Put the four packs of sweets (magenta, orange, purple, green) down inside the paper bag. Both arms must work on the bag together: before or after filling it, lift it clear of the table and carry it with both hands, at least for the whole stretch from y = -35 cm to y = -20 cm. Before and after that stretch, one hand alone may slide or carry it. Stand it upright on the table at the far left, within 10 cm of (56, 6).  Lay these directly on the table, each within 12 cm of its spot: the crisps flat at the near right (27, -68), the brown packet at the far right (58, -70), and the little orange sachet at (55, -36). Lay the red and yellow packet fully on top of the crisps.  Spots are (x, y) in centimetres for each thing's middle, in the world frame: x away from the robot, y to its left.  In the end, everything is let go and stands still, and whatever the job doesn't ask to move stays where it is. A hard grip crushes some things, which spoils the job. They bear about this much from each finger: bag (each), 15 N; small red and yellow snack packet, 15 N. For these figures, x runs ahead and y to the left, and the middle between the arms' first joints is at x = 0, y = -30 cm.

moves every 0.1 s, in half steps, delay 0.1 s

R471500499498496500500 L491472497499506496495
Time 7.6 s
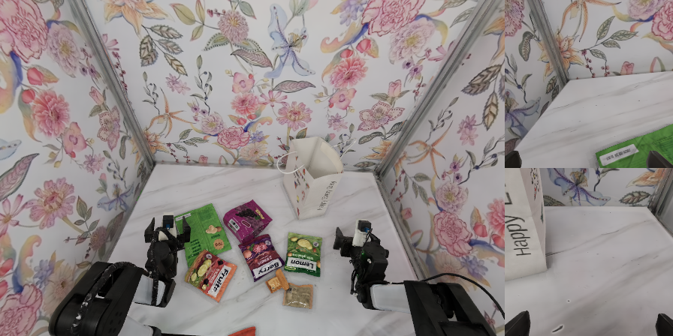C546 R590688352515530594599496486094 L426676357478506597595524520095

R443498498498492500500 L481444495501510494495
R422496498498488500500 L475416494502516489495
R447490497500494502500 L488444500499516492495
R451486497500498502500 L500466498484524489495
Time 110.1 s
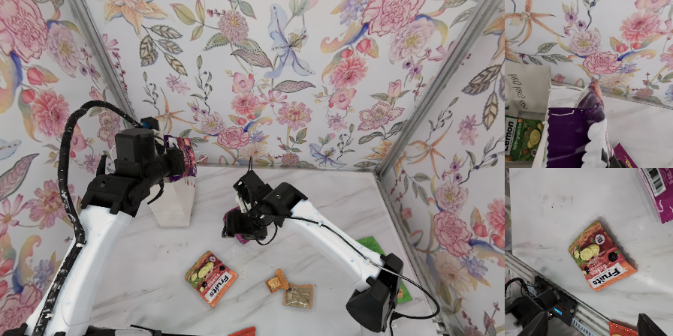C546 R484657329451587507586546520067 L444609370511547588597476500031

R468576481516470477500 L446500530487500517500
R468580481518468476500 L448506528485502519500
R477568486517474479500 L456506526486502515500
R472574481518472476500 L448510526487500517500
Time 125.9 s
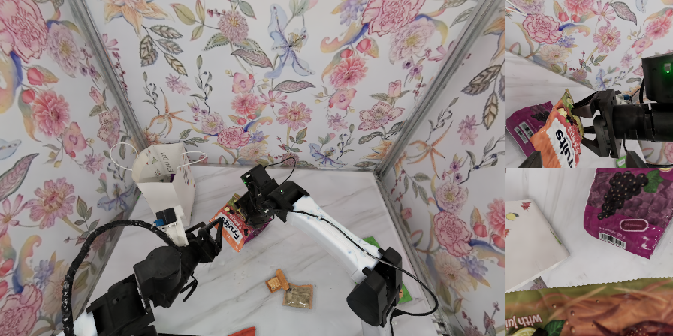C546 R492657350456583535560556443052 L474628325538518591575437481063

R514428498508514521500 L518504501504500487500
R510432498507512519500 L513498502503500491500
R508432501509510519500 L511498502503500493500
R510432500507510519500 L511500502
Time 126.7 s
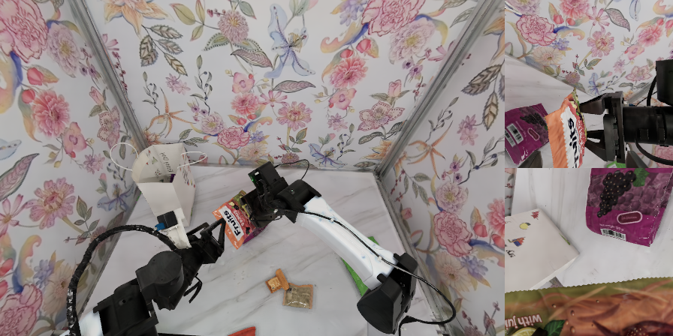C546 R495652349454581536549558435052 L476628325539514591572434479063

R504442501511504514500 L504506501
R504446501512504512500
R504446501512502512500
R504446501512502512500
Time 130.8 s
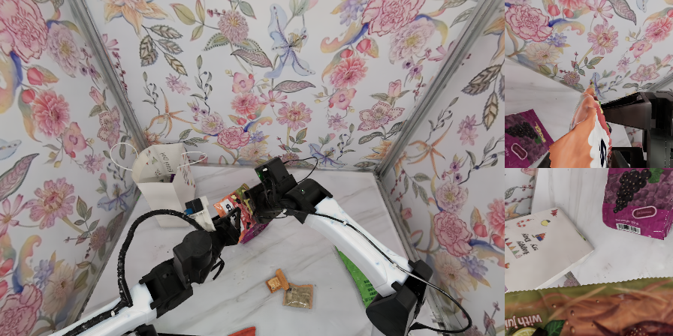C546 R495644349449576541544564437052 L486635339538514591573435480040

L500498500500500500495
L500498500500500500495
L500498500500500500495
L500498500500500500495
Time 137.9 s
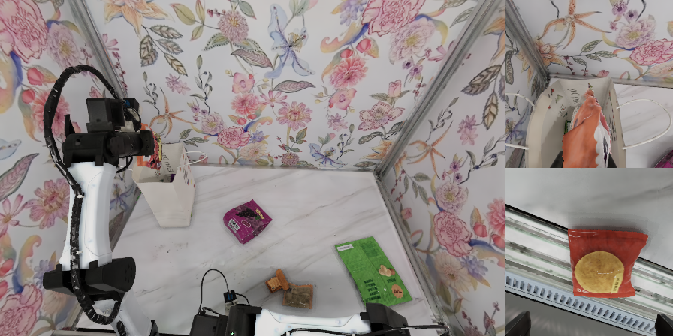C546 R491687267497600499595504531093 L421610383498561579600500503026

R524512498502500489500 L500492500
R522512498500500490500 L500490500
R514506498501500494500 L500490500
R506502499 L500490500
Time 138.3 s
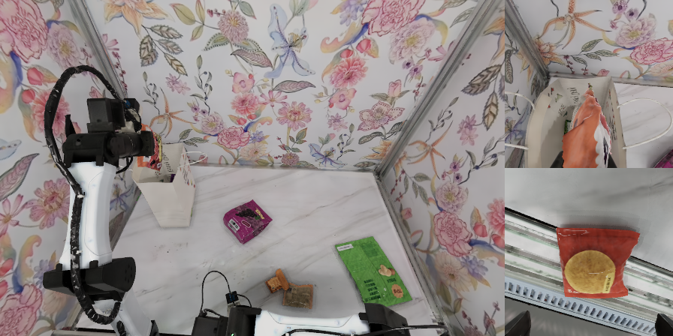C546 R494689267501600499595500532093 L421610383498561579600500503026

L500492500
L500492498
L500492498
L500494498
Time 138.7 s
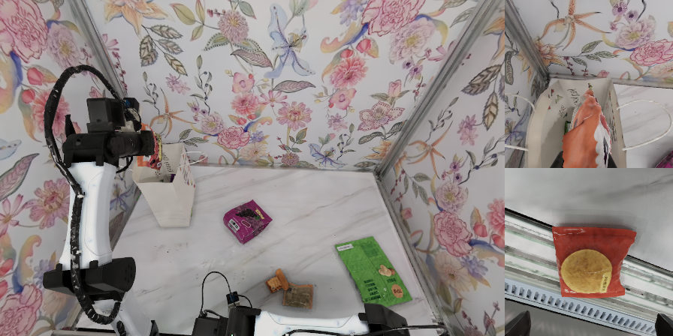C546 R494689266501600499595499532093 L421610383498560580600500503026

L502494498
R496522501 L501524504492500499500
R491544504 L500554510481500497500
R487560504500498500500 L501578516475500496500
R481556505 L499604531470500491500
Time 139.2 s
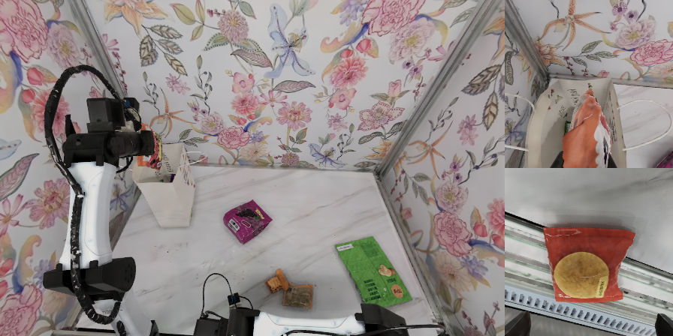C546 R496694266505600499595495532093 L421611384498561579600500503026

R479544506501498508500 L501618540467502486500
R479532506500498510500 L500622545466502482500
R479532506500498510500 L501624540466502478500
R481534505499498508500 L505620530466502478500
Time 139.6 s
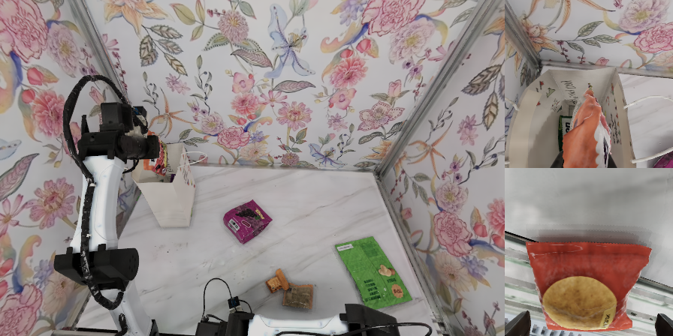C546 R495701266504600499595496532093 L420626391503571570600494502026

R482536503499500506500 L508606521470502477500
R484522503501500506495 L510604512468502479500
R485510505499500508495 L510606508466504480500
R485500505499500508495 L509602503467504484500
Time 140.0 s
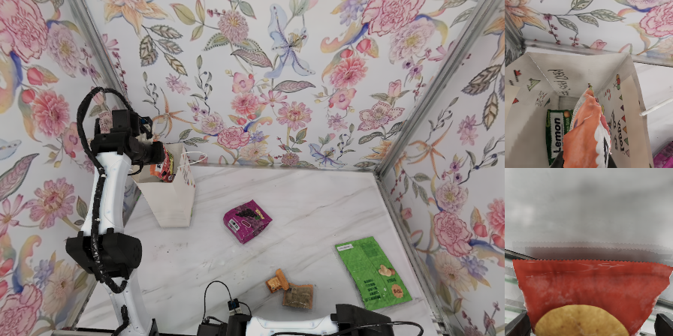C546 R495706266504600499595496532089 L420639395510578562599486502026

R487498504499500506495 L508594497469502487500
R487496504501500506495 L506580491474502490500
R489496504499500506495 L508572488476502492500
R489496504501500506495 L506572489477502494500
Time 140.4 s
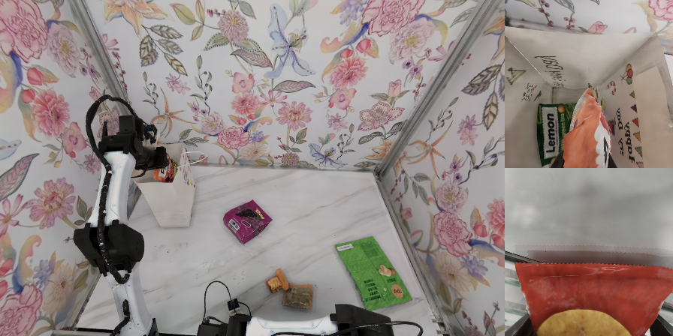C546 R494706267503600499595497532083 L420647396513582556599483502026

R492496501501500504495 L505570493477502496500
R496496499500498502495 L505568495477502496500
R498496500500498502495 L503570495477502496500
R498496500500500502495 L503568493477502496500
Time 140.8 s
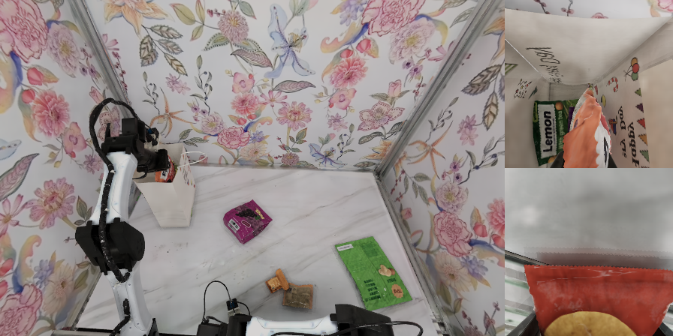C546 R493706267502600500594498533076 L421650396515583553598482502026

R498496500500500500495 L502570489475502498500
R500496500500500500495 L500572490473502499500
R498498500500500500495 L498566488476500500500
R498496500500500500495 L498554486478500502500
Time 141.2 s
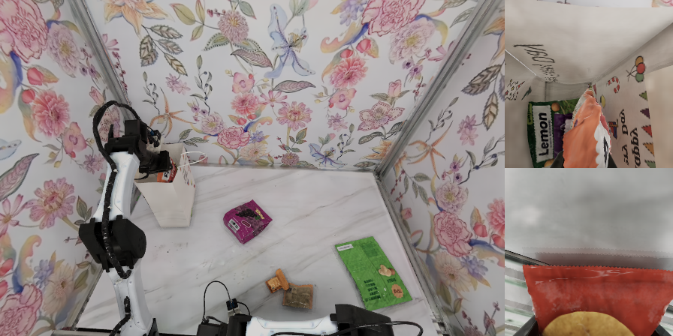C546 R493706267502600500594498533070 L421655397516585550598480502026

R498496500500500500495 L499540482482500501500
R498498500500500500495 L499536482482500501500
R498498500500500500495 L499536482482500501500
L499536484484500501500
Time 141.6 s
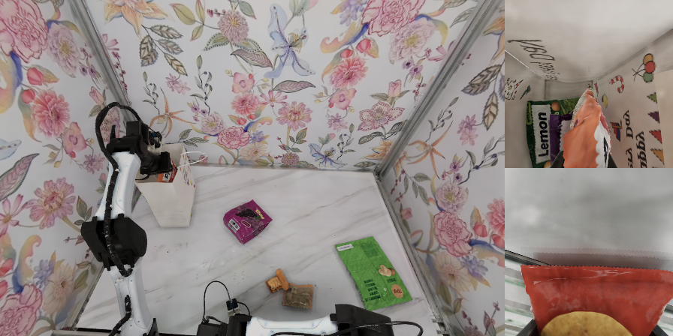C546 R493706267502600500594498533068 L421656397516586549598480502026

R498498500500500500508 L499534484484502501500
L500526488488502500500
L501520492492500501500
L500504498
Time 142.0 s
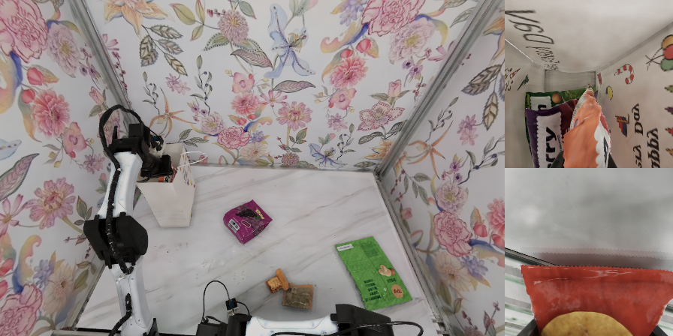C546 R493706267502600500594499533068 L421661395516589542598481503026

L502492500
L502492502
L502492502
L502490502
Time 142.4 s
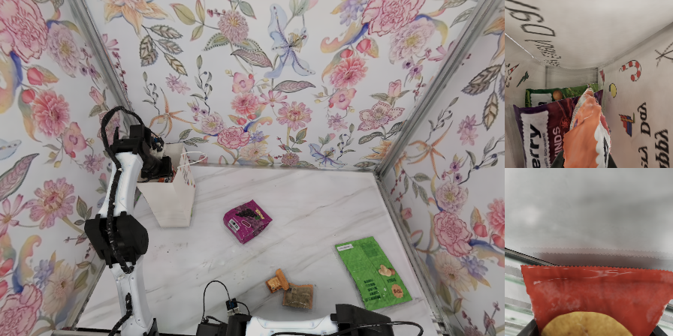C546 R493706267502600500594498533068 L420661395515590542598482504026

L502490502
L502488502
L502484502
L502484502
